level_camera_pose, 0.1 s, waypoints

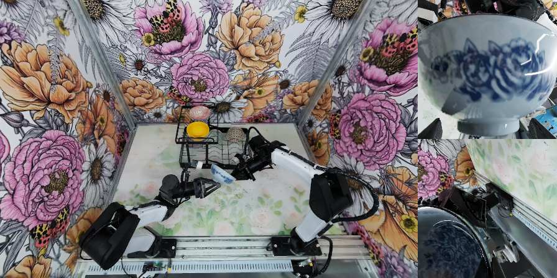R 97 692 361, -85 40 -34, 49 82 -28, 5. L 30 677 324, 99 -3 16, 6 -83 -55, 78. Camera 892, 0 77 64, 100 0 0
R524673340415540466549582472005 L507669331599497516506417445078

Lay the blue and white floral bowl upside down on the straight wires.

R524673340415540466549582472000 L508668332599496516505416445076
